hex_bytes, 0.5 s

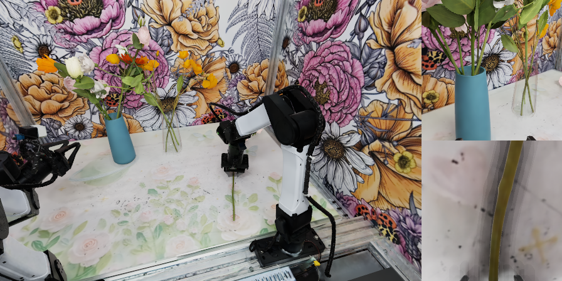R 93 618 652, 1 98 18, 100 0 -8, 32. L -424 389 535, 35 -8 93, 93 -2 -36, 45. Camera 633, 0 57 82, 100 0 0

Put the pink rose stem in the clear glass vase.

8008037FB8158017FEFFF800800800800800800837
